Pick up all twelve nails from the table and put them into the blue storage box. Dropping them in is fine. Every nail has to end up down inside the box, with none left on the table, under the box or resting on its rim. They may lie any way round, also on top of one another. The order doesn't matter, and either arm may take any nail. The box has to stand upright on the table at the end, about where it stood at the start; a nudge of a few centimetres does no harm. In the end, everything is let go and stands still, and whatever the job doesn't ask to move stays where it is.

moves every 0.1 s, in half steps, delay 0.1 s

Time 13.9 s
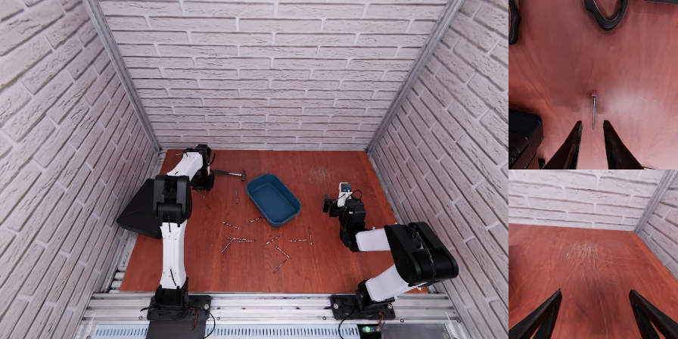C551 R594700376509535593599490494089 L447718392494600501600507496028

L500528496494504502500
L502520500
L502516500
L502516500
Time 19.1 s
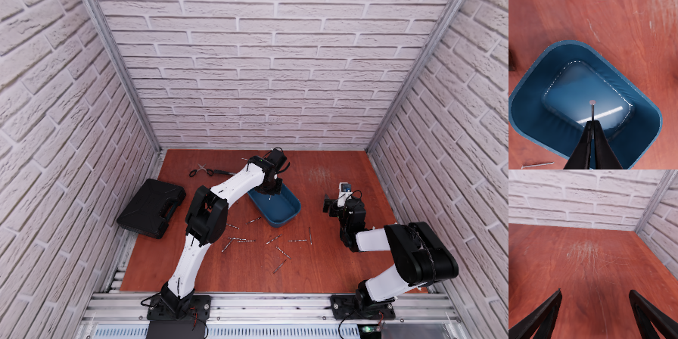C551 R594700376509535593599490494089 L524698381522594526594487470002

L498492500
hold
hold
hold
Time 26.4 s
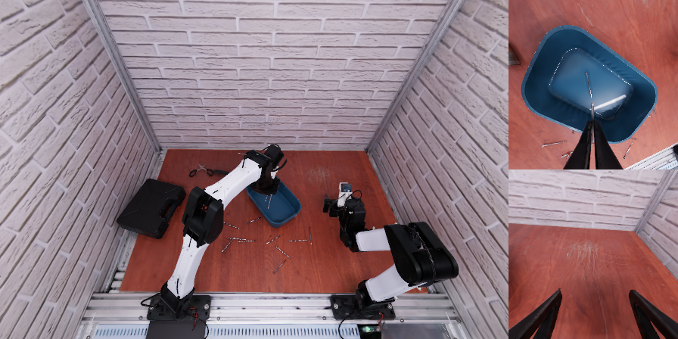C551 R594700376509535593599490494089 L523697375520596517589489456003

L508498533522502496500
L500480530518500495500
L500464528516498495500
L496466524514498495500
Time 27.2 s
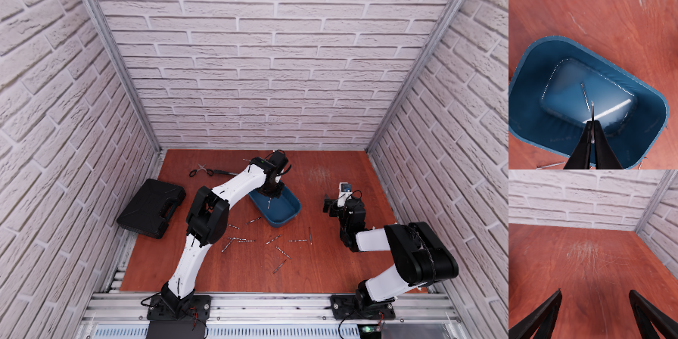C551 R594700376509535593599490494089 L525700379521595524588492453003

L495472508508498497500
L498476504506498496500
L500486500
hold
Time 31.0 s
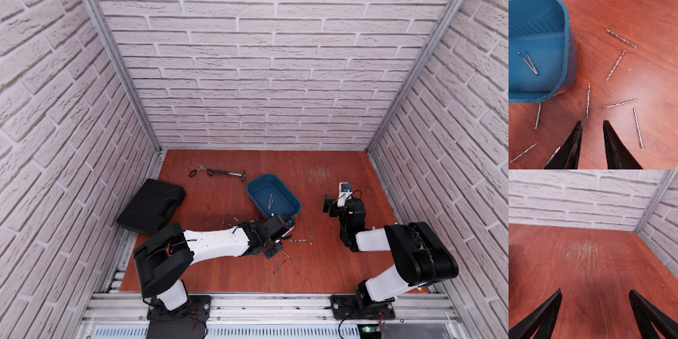C551 R594700376509535593599490494089 L524707330535586536554513417027

hold
hold
hold
hold
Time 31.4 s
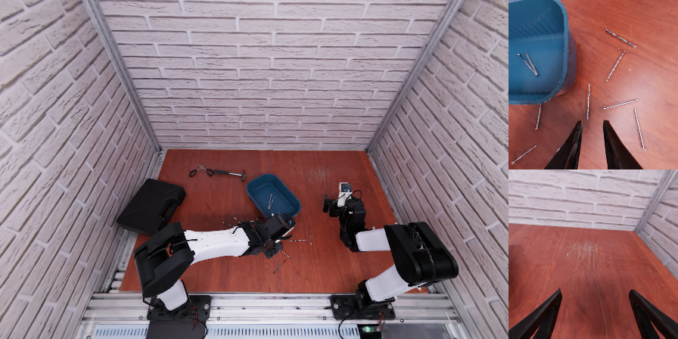C551 R594700376509535593599490494089 L524707330535586537553514417027

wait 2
L501514512504502506494
L502528524507504513494
L506540530507506517500
L510536535507506515500
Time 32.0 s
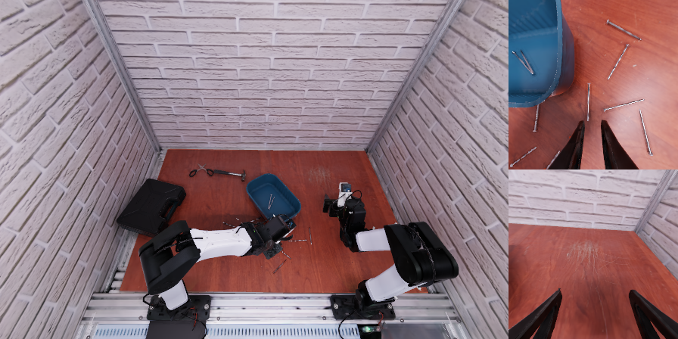C551 R594700376509535593599490494089 L524713331529589536550518415022

L514520531506502506500
L514508525504500502500
L513498519
L511492515
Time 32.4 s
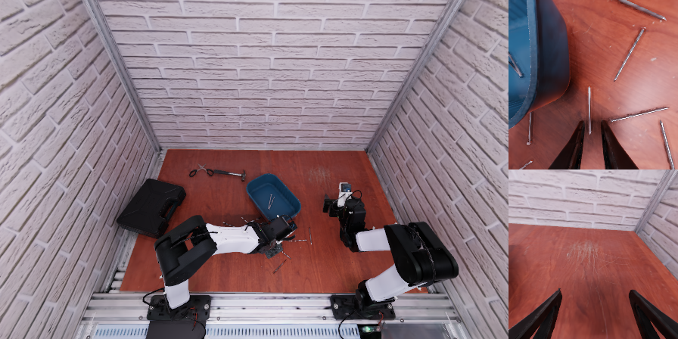C551 R594700376509535593599490494089 L525718334526590536548521415022

L507490513
L505490510
L505490510
L505490510
L505492510
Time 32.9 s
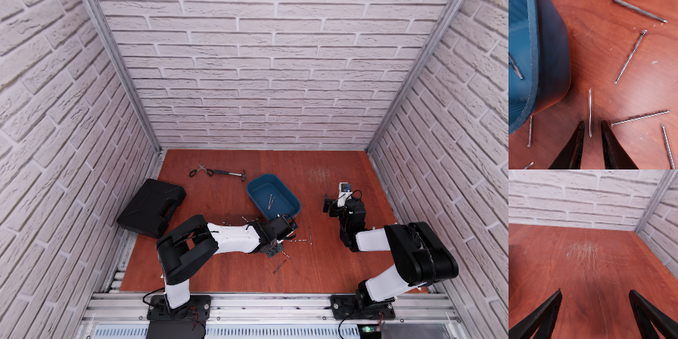C551 R594700376509535593599490494089 L525717335526589537549521415022

L504494506
hold
hold
hold
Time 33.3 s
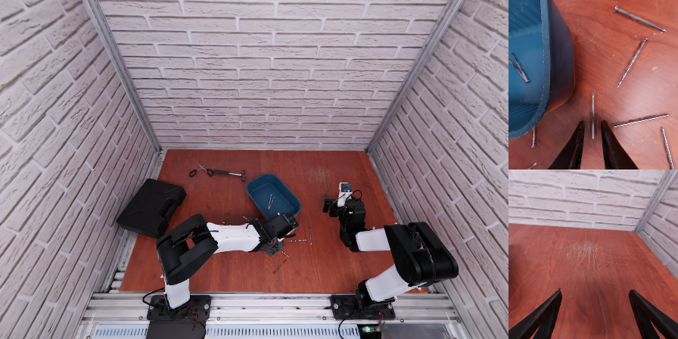C551 R594700376509535593599490494089 L526717336527589538549521415022

L498510502
L498518506498500504500
L499524508
L502524506498500506500
L504520502
L502520500498500504500
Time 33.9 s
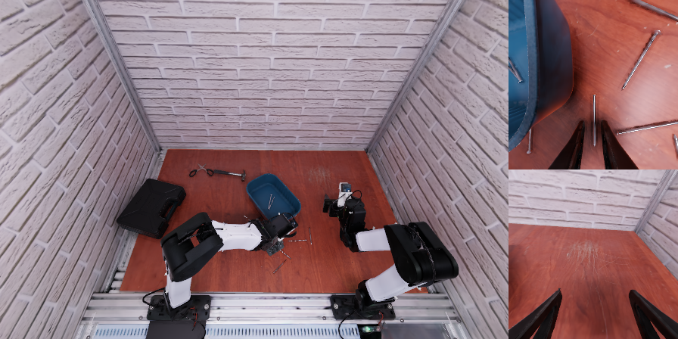C551 R594700376509535593599490494089 L526720338525589537549522416022

L496524496496500506500
L493526491493500508500
L489526489493500508483
L485526487493500508483
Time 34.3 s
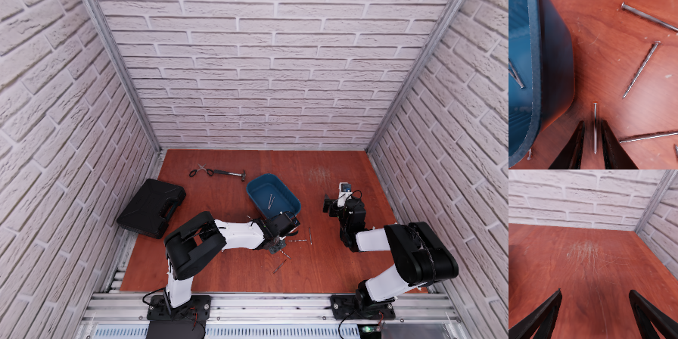C551 R594700376509535593599490494089 L528720338525589538549522416011

L483524487493500508494
L483522487493500508500
L485508483493500508500
L487496479493500508500
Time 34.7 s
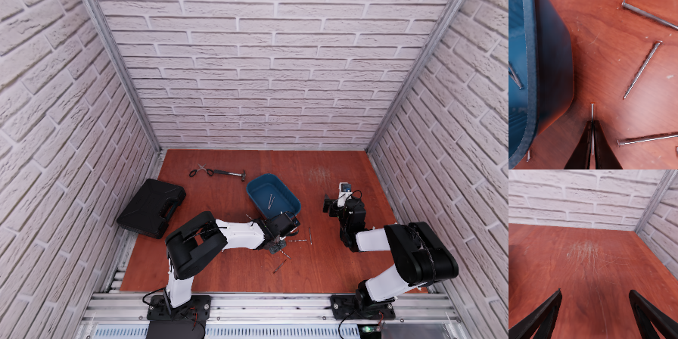C551 R594700376509535593599490494089 L528720338525589538549522416002

L492468473493500508500
L496442468493500508500
L507396462496500504500
L519354463498500498500
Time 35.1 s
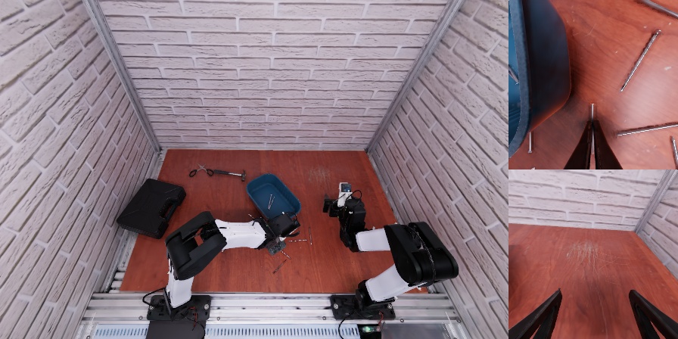C551 R594700376509535593599490494089 L527717335520592534547522414002

L523328492496498496500
L513328515492496497500
L492392564486496503500
L471456598477498508500
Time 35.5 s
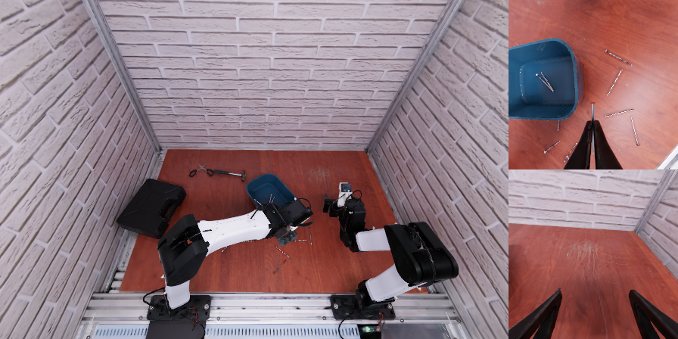C551 R594700376509535593599490494089 L535689340526590536549520415002

L460526620475502514500
L466560620475508514500
L481554601480512507500
L498534592486514499500
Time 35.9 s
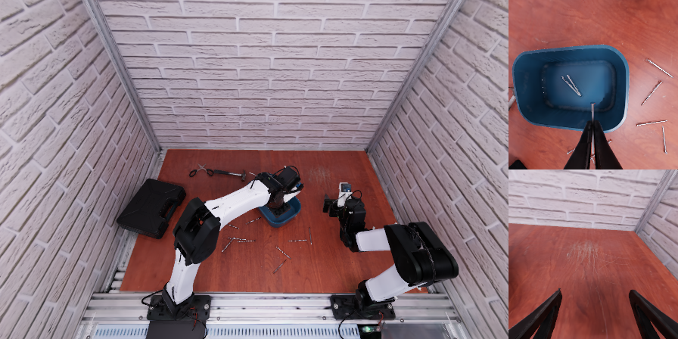C551 R594700376509535593599490494089 L526698366516595526552515416002

L506512565492514495500
L509502545494512494500
L509496513494510496500
L512490499496508496500
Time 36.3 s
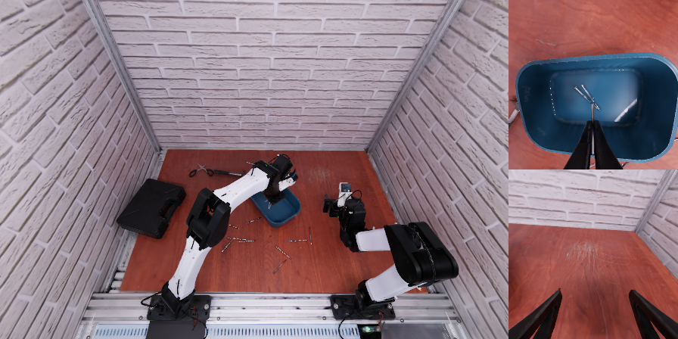C551 R594700376509535593599490494089 L526701375517596524550513414002

L511490491496506496500
L511488491496506494500
L511488493496504494500
L511488493498504494500
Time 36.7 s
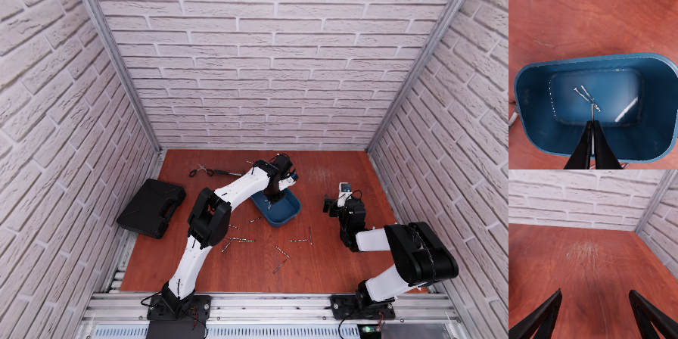C551 R594700376509535593599490494089 L526701375517596523548512413002

L508488497
L506490496
L506490498
L504490500
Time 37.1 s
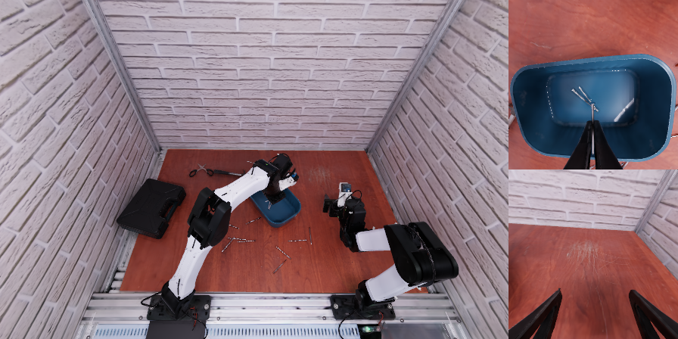C551 R594700376509535593599490494089 L527701374519596521548510413002

L502490500
L502492500
L500494500
L500494502
L500494502
L500494500
L500494500
L500494502
L500494502
L500494502
L500494500
L500496500
hold
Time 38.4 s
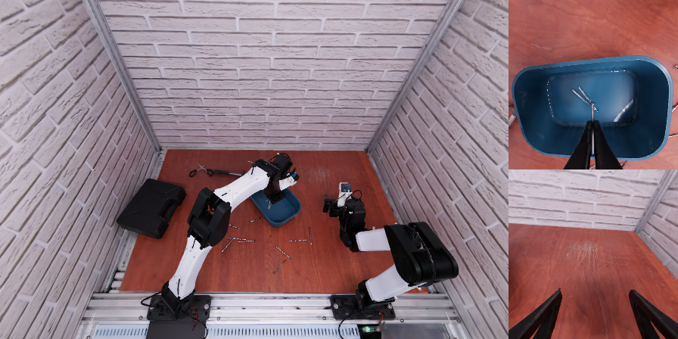C551 R594700376509535593599490494089 L527700374520596522548510413002

hold
L498504500
L498504500
L500490500500500500526
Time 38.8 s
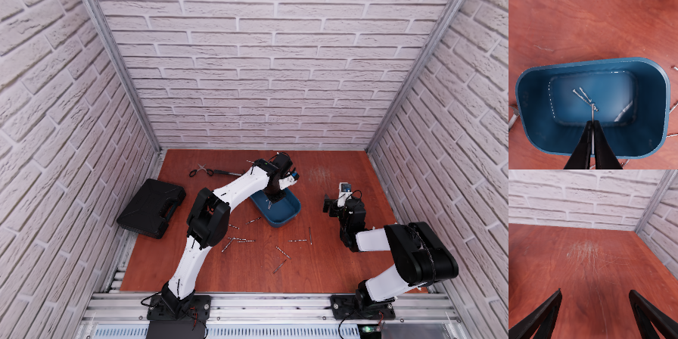C551 R594700376509535593599490494089 L527699374520595522548511413002

L500474500502502496526
L489446491505504492514
L479418483507506486500
L437426452509508481500
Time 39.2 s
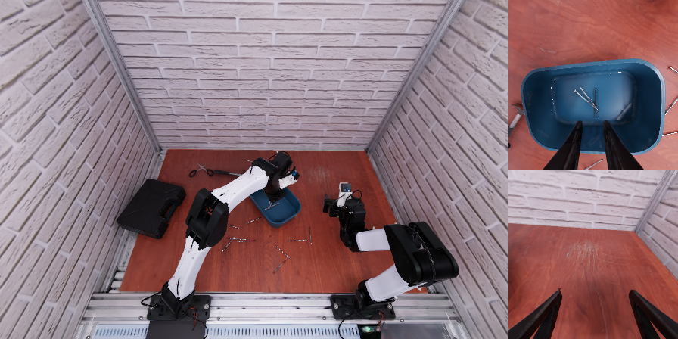C551 R594700376509535593599490494089 L527694373523594525547512412028

L401452427512510477500
L378510411512510473500
L387540420518512467500
L433578453522514465500
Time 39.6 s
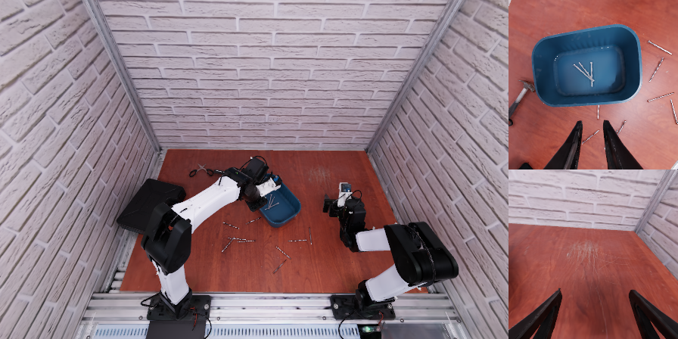C551 R594700376509535593599490494089 L504691356532591527546510412028

L473600482524516466500
L513582513524516470500
L524560524522514473500
L530520532520510477500
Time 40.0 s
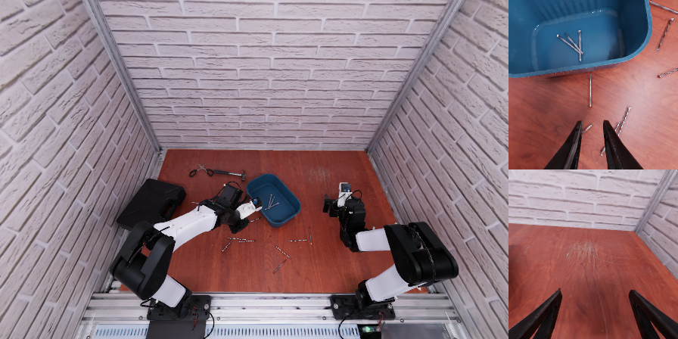C551 R594700376509535593599490494089 L498707351545583532543512410028

L524508528513506485500
L517506517507504490500
L509512509
L506518500
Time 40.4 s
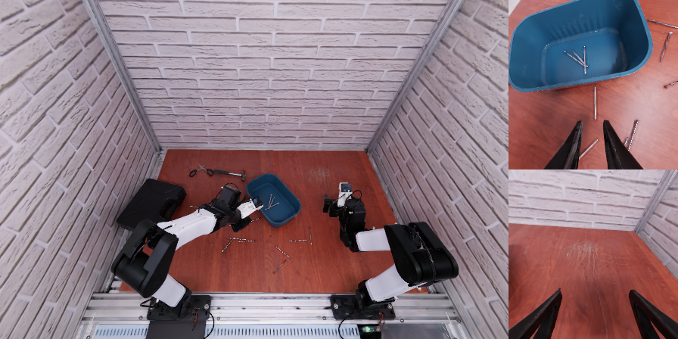C551 R594700376509535593599490494089 L500705354549579537543516411028

L502522498494502500500
L500520496494502500500
L500512498
L500504498
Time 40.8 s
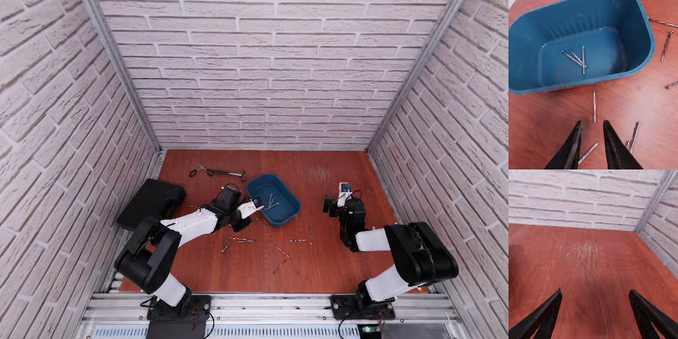C551 R594700376509535593599490494089 L500708354550579535542513410028

hold
hold
hold
L506522504496498504500
L511544511489496507500
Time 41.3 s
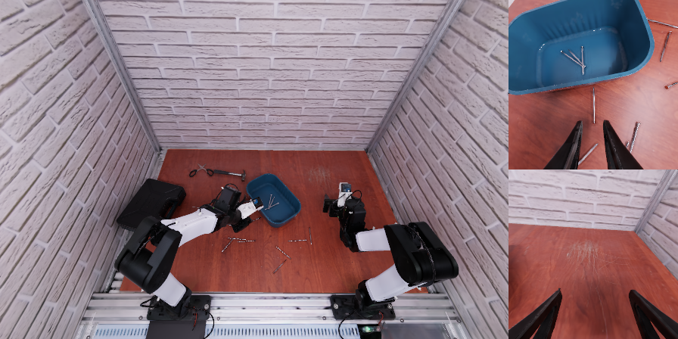C551 R594700376509535593599490494089 L501708354550579535542513410028

L515556515487494509500
L519546521489494507500
L522520528498494504500
L520506527
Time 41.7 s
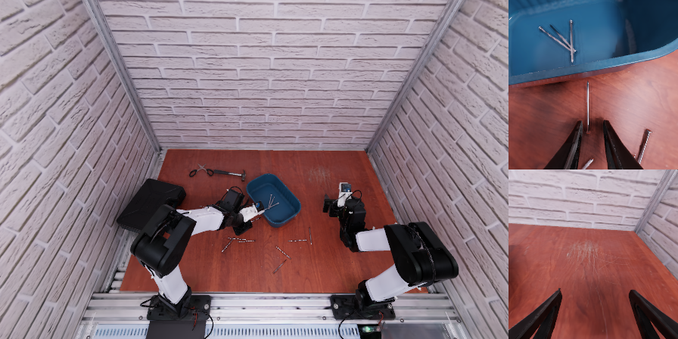C551 R594700376509535593599490494089 L501720354546585526541506409028

L516504523502496502500
L513508519
L509514515498496506500
L504520506495496508500
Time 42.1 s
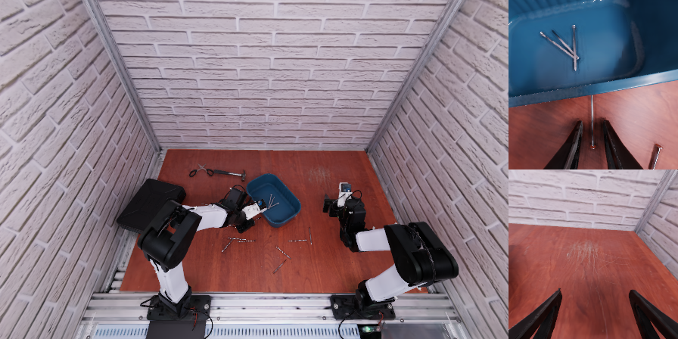C551 R594700376509535593599490494089 L504720357547584528541507409028

L498522500493496510500
L494526496493496510500
L493524491491496509478
L491522489491496509477
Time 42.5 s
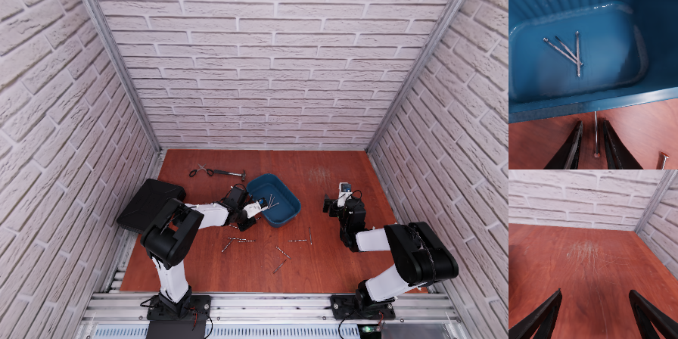C551 R594700376509535593599490494089 L505720358548583528541507409015

L489520489493496512490
L486518493493494512500
L483506491493494512500
L481492489493494512500
L473462484493496512500
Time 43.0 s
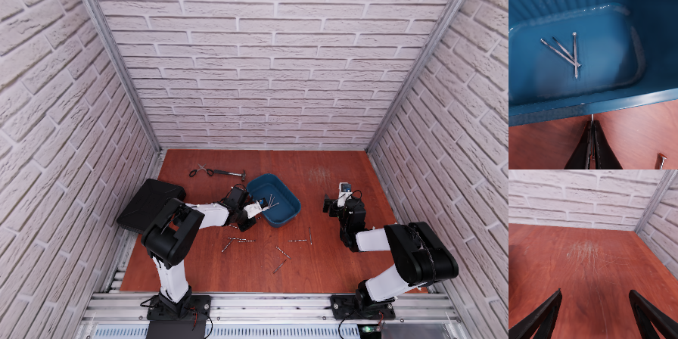C551 R594700376509535593599490494089 L505720358549583527541506409002

L465432480493496512500
L463386479499500512500
L463348489505504512500
L472326496511514519500
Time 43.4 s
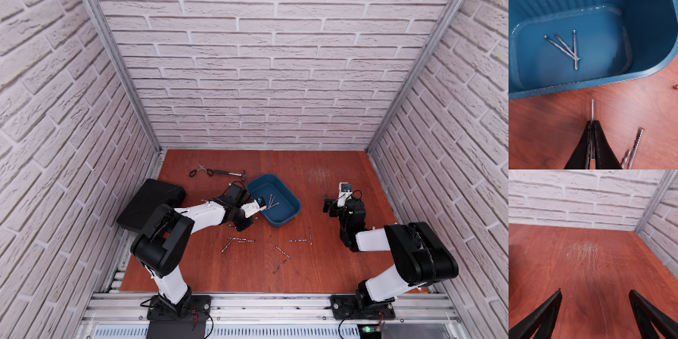C551 R594700376509535593599490494089 L502707355546585526540506409002

L478324497510522527500
L511350515509530539500
L538378529507536547500
L575428549503534546500
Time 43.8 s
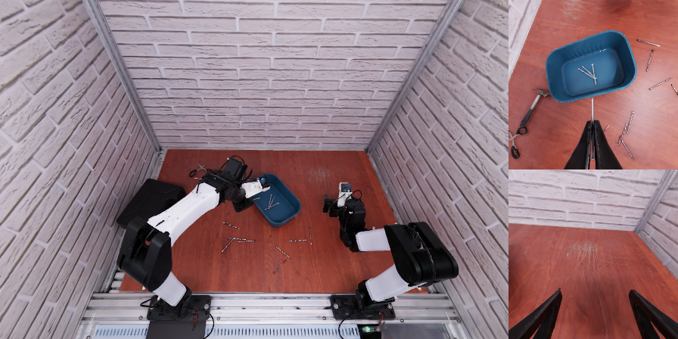C551 R594700376509535593599490494089 L507676363543585532527521406002

L586474558499528546500
L572542555497524544500
L563582548499522540500
L528614524500520536500
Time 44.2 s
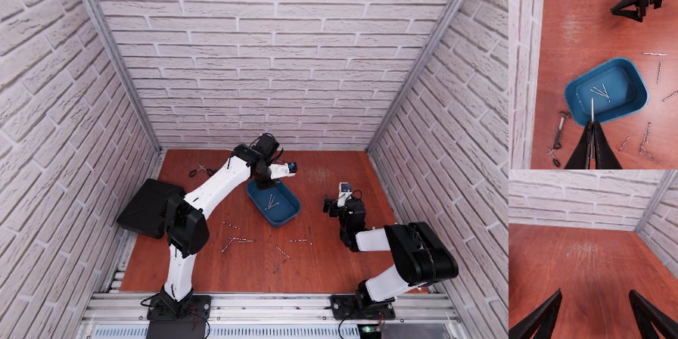C551 R594700376509535593599490494089 L525681376531591526507526404002

L507622511502518532500
L496592502506514522500
L498564506511512515500
L503532510511508509500
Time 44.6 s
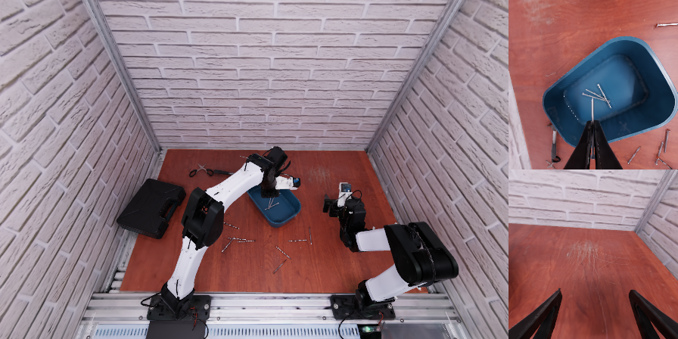C551 R594700376509535593599490494089 L525696376523595523497524403002

L505510510510504505500
L505500508508502505500
L502502502504502504500
L500502500502500506500
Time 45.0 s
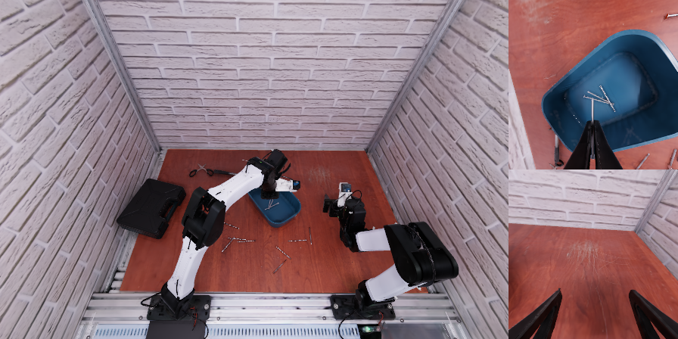C551 R594700376509535593599490494089 L525697377524594525495527404002

hold
hold
hold
L500494500
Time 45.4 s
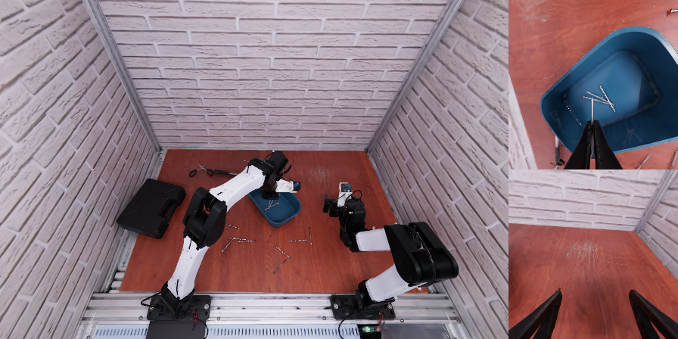C551 R594700376509535593599490494089 L525698377522594526494527404002

L498494500
L500496500
hold
hold
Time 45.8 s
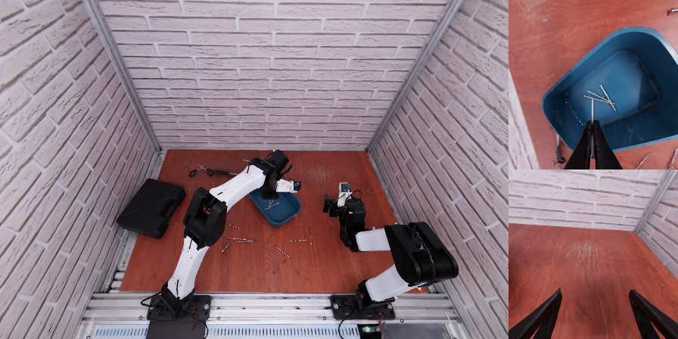C551 R594700376509535593599490494089 L525697377521594526494528404002

hold
hold
hold
L500488500500502500526
L498474498500504502526
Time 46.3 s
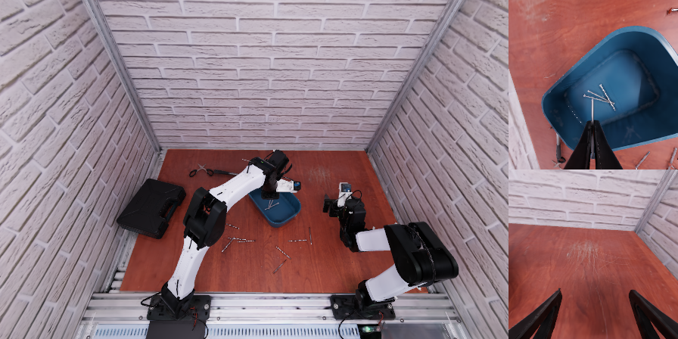C551 R594700376509535593599490494089 L525697377521594526494528404014

L483452489498508506514
L467438480497510508500
L425452455493516514500
L388464434493520518500
